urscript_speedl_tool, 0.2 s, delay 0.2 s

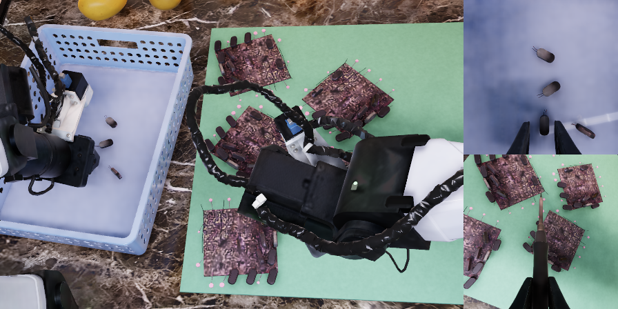R 44 629 284, -2 85 53, 89 -22 39, 15. L -307 706 402, 12 90 43, 96 1 -29, 26. Camera 736, -11 87 49, 99 12 0

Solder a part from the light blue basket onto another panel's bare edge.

speedl(in_tool([0.000, 0.000, 0.000, 0.00, 0.00, 0.00]), a=5) # right
rq_move(255) # right
speedl(in_tool([0.002, -0.001, -0.001, 0.01, 0.01, 0.00]), a=5) # left
rq_move(182) # left
